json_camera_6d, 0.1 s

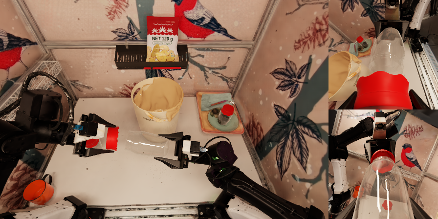R -13 120 515, -95 -23 -20, 14 -91 38, 65. L -161 85 480, 84 20 50, -3 95 -32, 66. Camera 841, 1 -67 -74
{"right": {"position": [-0.013, 0.120, 0.515], "rotation": [0.267, -0.336, -0.903, 0.144, -0.913, 0.382], "gripper": 0.065}, "left": {"position": [-0.161, 0.085, 0.480], "rotation": [0.538, -0.261, -0.801, -0.026, 0.945, -0.325], "gripper": 0.066}}

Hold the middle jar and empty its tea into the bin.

{"right": {"position": [-0.013, 0.120, 0.515], "rotation": [0.267, -0.336, -0.903, 0.145, -0.912, 0.383], "gripper": 0.025}, "left": {"position": [-0.159, 0.086, 0.481], "rotation": [0.542, -0.268, -0.797, -0.033, 0.940, -0.339], "gripper": 0.026}}
